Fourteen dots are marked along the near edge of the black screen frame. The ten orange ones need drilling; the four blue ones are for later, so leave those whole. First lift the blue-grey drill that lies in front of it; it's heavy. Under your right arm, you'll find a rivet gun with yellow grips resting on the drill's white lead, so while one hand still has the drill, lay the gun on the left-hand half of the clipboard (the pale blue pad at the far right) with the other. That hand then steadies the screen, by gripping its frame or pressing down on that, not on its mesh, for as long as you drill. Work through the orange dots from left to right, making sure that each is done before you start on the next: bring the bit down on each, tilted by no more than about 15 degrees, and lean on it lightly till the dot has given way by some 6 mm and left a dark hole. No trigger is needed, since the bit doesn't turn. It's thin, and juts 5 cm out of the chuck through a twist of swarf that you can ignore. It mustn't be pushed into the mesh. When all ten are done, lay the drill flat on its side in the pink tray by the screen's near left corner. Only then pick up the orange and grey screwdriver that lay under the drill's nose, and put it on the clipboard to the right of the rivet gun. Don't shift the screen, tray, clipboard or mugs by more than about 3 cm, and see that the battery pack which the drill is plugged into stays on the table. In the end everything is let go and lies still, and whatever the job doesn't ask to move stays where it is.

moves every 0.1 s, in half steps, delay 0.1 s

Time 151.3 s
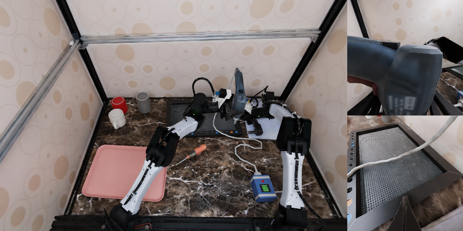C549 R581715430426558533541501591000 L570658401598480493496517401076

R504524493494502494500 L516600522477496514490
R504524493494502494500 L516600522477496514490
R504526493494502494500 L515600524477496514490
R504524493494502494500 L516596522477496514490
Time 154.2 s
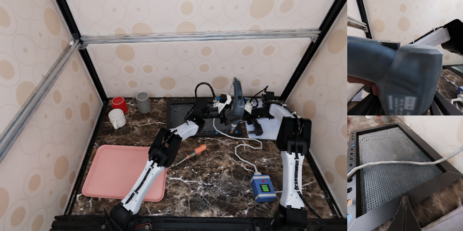C549 R581715430426558533541501591000 L572672403599486497498506400076

R504524493494502494500
R504524493494502494500
R504524493494502494500 L499504502
R504526493494502494500 L500506500
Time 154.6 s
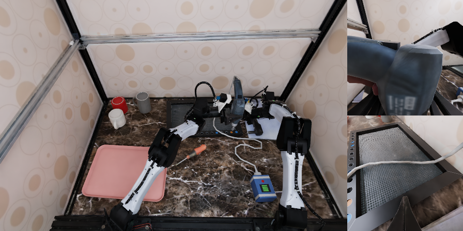C549 R581715430426558533541501591000 L572670403599485497498507400076

R504526493494502494500 L500506500
R504524493494502494500 L500506500
R504524493494502494500 L500506500
R504524493494502494500 L499506502
R504524493494502494500 L501518503497500503490
R504524493494502494500 L501528503495500503490
R504524493494502494500 L503536503494500504490
R504524493494502494500 L503542505492500504490
R504524493494502494500 L503546505492500506490
R504524493494502494500 L503552505492500506490
R504524493494502494500 L504558506492500506490
R504524493494502494500 L504564506489500507490
R504524493494502494500 L504564506489500507490
R504524493494502494500 L504564506489500507490
R504524493494502494500 L504564506489500507490
R504524493494502494500 L504564506489500507490
R504524493494502494500 L504564506489500507490
R504524493494502494500 L504562506489500507490
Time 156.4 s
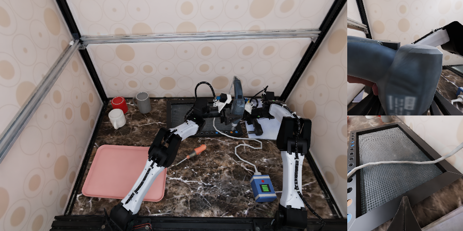C549 R581715430426558533541501591000 L572671403599485497498507400076

R504524493494502494500 L503558505492500506490
R504524493494502494500 L503548505492500506490
R504524493494502494500 L501530503495500503490
R504524493494502494500 L501528503495500503490
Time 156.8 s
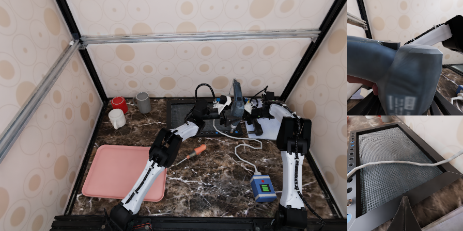C549 R581715430426558533541501591000 L572674404599487497498505400076

R504524493494502494500 L501528503495500503490
R504524493494502494500 L501526503494500504490
R504524493494502494500 L501526503494500504490
R504524493494502494500 L501526503496500505490
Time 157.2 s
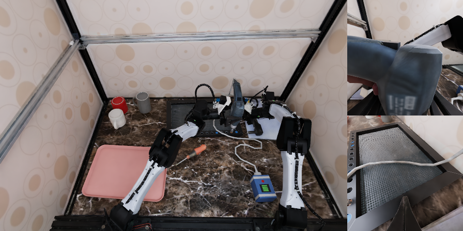C549 R581715430426558533541501591000 L572675404599486497497505400076

R504524493494502494500 L501524503496500505490
R504524493494502494500 L501522503496500505490
R504524493494502494500 L501520503496500505490
R504524493494502494500 L501518503496500505490
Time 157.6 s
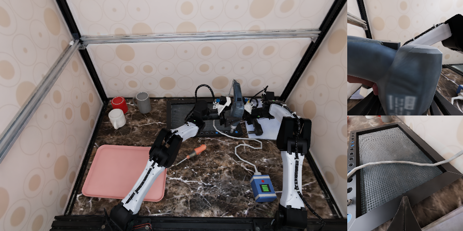C549 R581715430426558533541501591000 L572675404599486497497505400076

R504524493494502494500 L501516503496500505490
R504524493494502494500 L501514503
R504524493494502494500 L501514503
R504524493494502494500 L501514503
R504524493494502494500 L499514502
R504524493494502494500 L499514502
R504524493494502494500 L499512502
R504524493494502494500 L499512502
R504524493494502494500 L500512500
R504524493494502494500 L500512500
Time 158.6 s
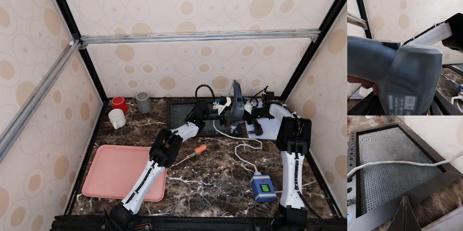C549 R581715430426558533541501591000 L572676404599486497497505400076

R504524493494502494500 L500512500
R504524493494502494500 L500512500
R504524493494502494500 L500512500
R504526493494502494500 L500512500
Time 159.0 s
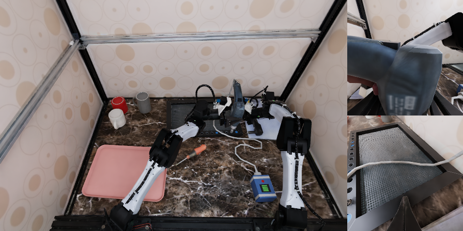C549 R581715430426558533541501591000 L572676403599487497497506400076

R504524493494502494500 L500512500
R504524493494502494500 L499486497501500498490
R504524493494502494500 L497462497504500495490
R504524493494502494500 L497464497504500495490
R504526493494502494500 L497464497504500495490
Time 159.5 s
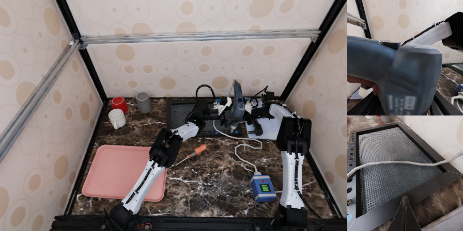C549 R581715430426558533541501591000 L572676403599487496497506400076

R504526493494502494500 L497464497504500495490
R504524493494502494500 L497464497504500495490
R504524493494502494500 L497464497504500495490
R504524493494502494500 L497464497502500492490
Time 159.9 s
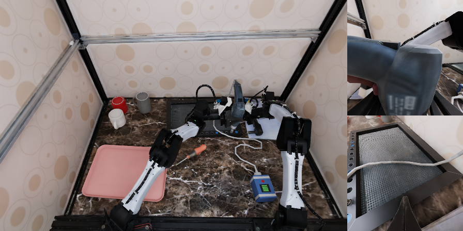C549 R581715430426558533541501591000 L572676403599487496497506400076

R504524493494502494500 L496466499502500494490
R504524493494502494500 L496466499502500494490
R504524493494502494500 L497466497502500494490
R504524493494502494500 L496468499502500494490
R504524493494502494500 L496468499502500494490
R504526493494502494500 L497468497504502495490
R504524493494502494500 L497470495504502495490
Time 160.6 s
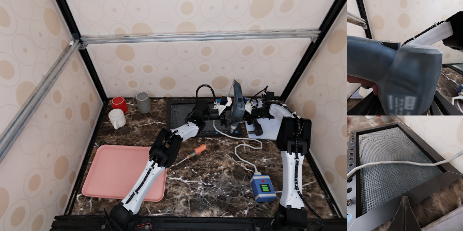C549 R581715430426558533541501591000 L572676404599487498498505400076

R504524493494502494500 L497470495506502496490
R504524493494502494500 L497470495506502496490
R504524493494502494500 L498472493506502494490
R504524493494502494500 L498472493506502494490
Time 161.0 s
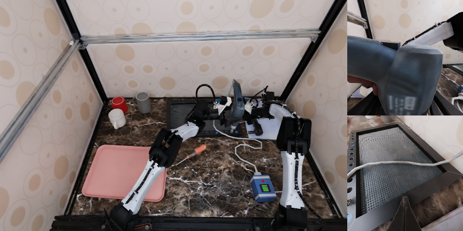C549 R581715430426558533541501591000 L572676404599487498498504400076

R504524493494502494500 L500472494506502494490
R504526493494502494500 L500472494508502494490
R504526493494502494500 L500474494508502494490
R504524493494502494500 L499474496510502495490
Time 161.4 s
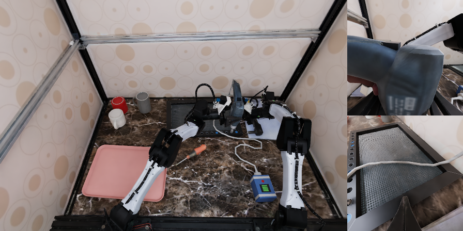C549 R581715430426558533541501591000 L572676404599487498498503400076

R504524493494502494500 L499474496510500495490
R504524493494502494500 L499474497510500495490
R504524493494502494500 L499476497508500494490
R504524493494502494500 L498476499508500494490
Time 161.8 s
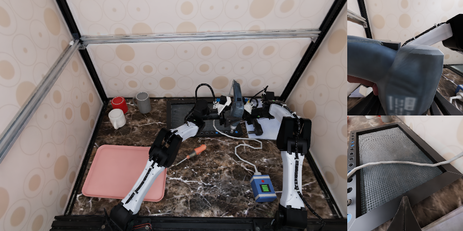C549 R581715430426558533541501591000 L572676404599488497497503400076

R504524493494502494500 L498476499508498494490
R504524493494502494500 L499476502508498494490
R504524493494502494500 L499476502508498494490
R504524493494502494500 L499476502508498494490
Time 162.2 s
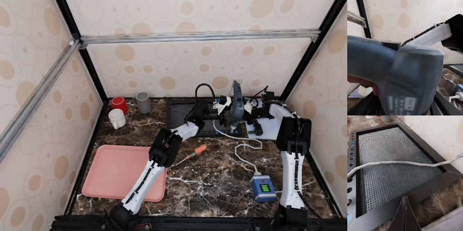C549 R581715430426558533541501591000 L572676403599488496496503400076

R504524493494502494500 L499478502508496496490
R504524493494502494500 L499484502506496496490
R504524493494502494500 L499488502505496497490
R504526493494502494500 L499488502
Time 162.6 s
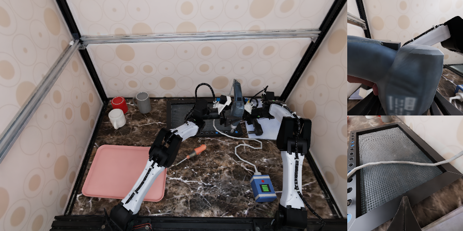C549 R581715430426558533541501591000 L572674403599487496496504400076

R502524492494502494500 L499490502
R504524493494502494500 L499492504
R504524493494502494500 L499492502
R504526493494502494500 L499494502
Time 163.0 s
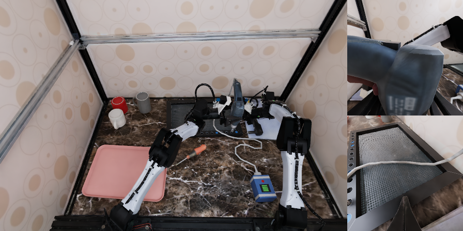C549 R581715430426558533541501591000 L572674403599486496497506400076

R504524493494502494500 L499494502
R504524493494502494500 L500494500
R504524493494502494500
R504524493494502494500
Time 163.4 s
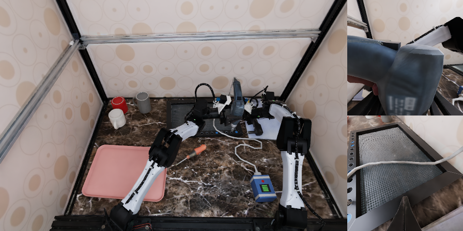C549 R581715430426558533541501591000 L572673404599486497498507400076

R504524493494502494500 L501504498
R504524493494502494500 L500510500
R504524493494502494500 L500512500
R504524493494502494500 L500512500
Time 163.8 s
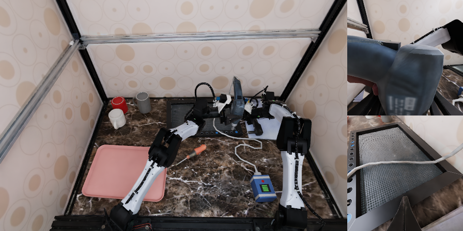C549 R581715430426558533541501591000 L572671404599485497498507400076

R504526493494502494500 L500512500
R504524493494502494500 L500508500
R504524493494502494500 L500506500
R504524493494502494500 L502504501
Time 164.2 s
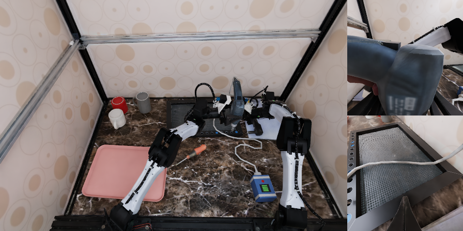C549 R581715430426558533541501591000 L572672404599486497498507400076

R504524493494502494500 L500504500
R504524493494502494500 L500486500
R504524493494502494500 L500466500
R504524493494502494500 L496440499
R504524493494502494500 L490414499
R504524493494502494500 L465404499501498504490
R504524493494502494500 L439404499501496511490
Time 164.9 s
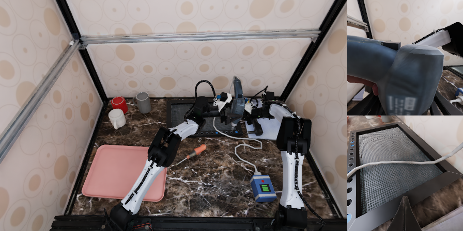C549 R581715430426558533541501591000 L571668404599487498498504400076

R504524493494502494500 L442428498503498511490
R504524493494502494500 L425464505503496518490
R504524493494502494500 L415504510499496523490
R504524493494502494500 L414544506490498530490
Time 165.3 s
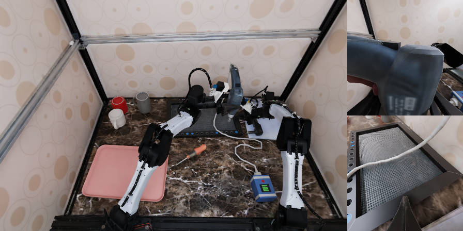C549 R581715430426558533541501591000 L562652403599489501502510400076

R504526493494502494500 L417560496485500533490
R504524493494502494500 L417564484483502532490
R504524493494502494500 L423556471484506529490
R504524493494502494500 L422542462488508525490
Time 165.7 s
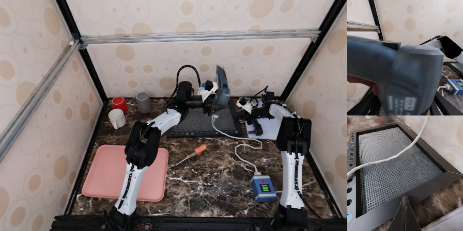C549 R581715430426558533541501591000 L548656404600504509508506401076

R504524493494502494500 L422532456490512524490
R504524493494502494500 L423528452491514522490
R504526493494502494500 L419530459490512524490
R504524493494502494500 L415540464487510527490
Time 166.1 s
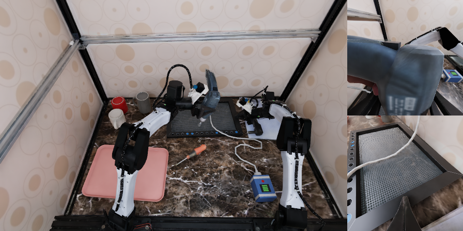C549 R581715430426558533541501591000 L535657402598516513513506401076

R504524493494502494500 L417548469483510526490
R505496491494502494500 L414556468478510529490
R504468489494502494500 L414556466476510530490
R504448489494502494500 L421548460474510527490
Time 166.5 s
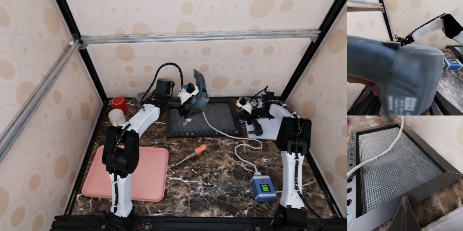C549 R581715430426559533541501591000 L521660402593532520518509402076

R504420489494502494500 L425528446474514523490
R502394488 L427508432475518519490
R497374491 L437494423475522513490
R476364484510488501514 L439496415475522511490
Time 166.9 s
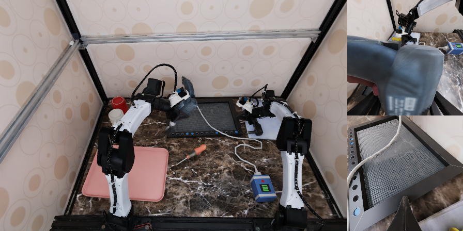C549 R582715427431566529543506590000 L506666401582552523521509403076

R457364471515478500509 L441506409474522510490
R443366463517472499505 L447518409470520509490
R427374453521466499505 L451534411470520509490
R422378450524462497508 L454548409470518509490
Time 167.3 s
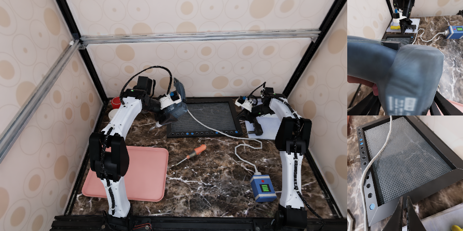C549 R579711423432570521537509592009 L493665395572565524518516403076

R426386451526462498505 L460556409470516507490
R427398447523460499510 L462570404468514509490
R428408443520460498510 L466578403466514508490
R430412444520462498505 L469578406466514508490
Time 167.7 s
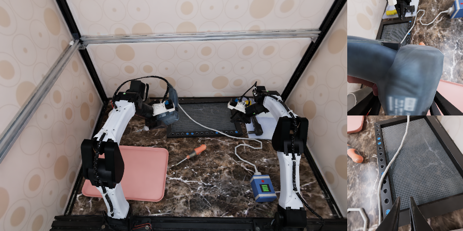C549 R569707415433574510520505598022 L482670388560576526513523404076

R427410441520462498509 L469580406466512508490
R425408440520460498509 L468580404466512508490
R429406446521462500505 L472576405465512505490
R429408446519462500510 L472576403465512505490
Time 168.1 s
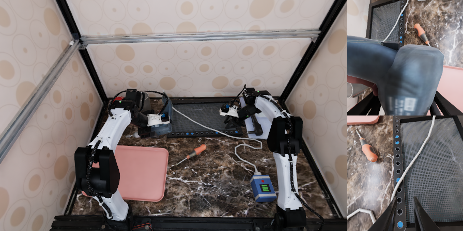C549 R559707406437578497502505600033 L472677380546585526506527404076

R430412442517464499510 L472578403462512507490
R432412442516466501505 L475580402460512506490
R429412441516464501509 L475582395458512505490
R429414439516464501509 L474586391458512507490
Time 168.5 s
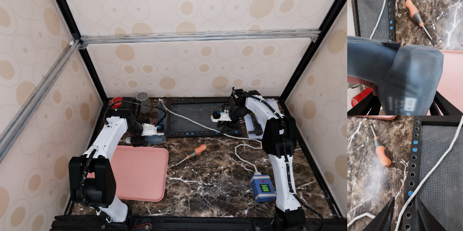C549 R550707398444582487483504599045 L464683373534590527498529404076

R432416442515464500505 L477584390456512507490
R430416442514464502510 L476584385454512506490
R431416440514464502510 L474584385453510508490
R434416445514466502505 L477584383451510507490
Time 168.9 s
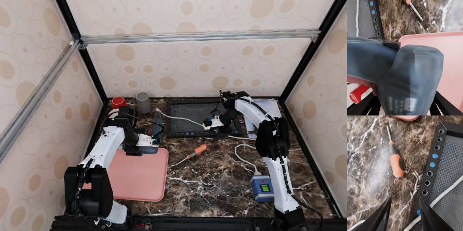C549 R541707388453586477465506594058 L456689365521594526490528405076

R432418444514466502509 L475584376449510509490
R431418446513468504509 L478584373447510508490
R435424447510470503505 L478582373446508506490
R452430459506478506500 L490574388446506499490
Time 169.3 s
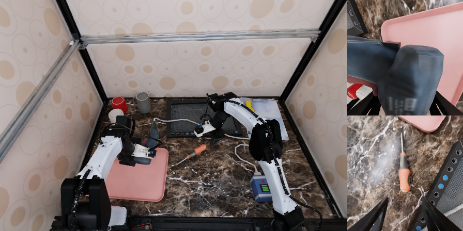C549 R531705380463589472450506586069 L448695356509597524481526405076

R473438474505486510500 L497568392446504497490
R488450484501494511500 L502566398447504495490
R492454487501498511500 L503566394445502495490
R490454491500500513500 L503564392443500494490
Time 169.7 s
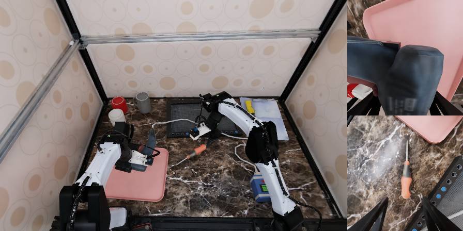C549 R528702377467590472443505582069 L444698351501597523476523406076

R490454493500500513500 L505562394444500492490
R490454493500500515500 L508560397444498490490
R488454492500500515500 L510558398444498490490
R487458494502500513500 L512558399444498490490
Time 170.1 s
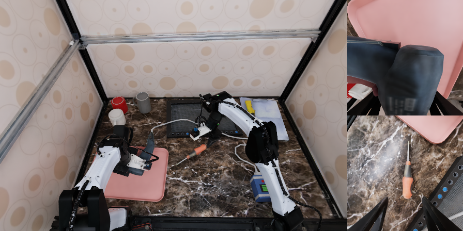C549 R528701377467590470443506582069 L441700348497597522473521406076

R490462499505500512500 L510558398444498490490
R494468500506500508500 L512558399443496488490
R496476501504500506500 L515556402444496486490
R499490502 L517552407444496486490
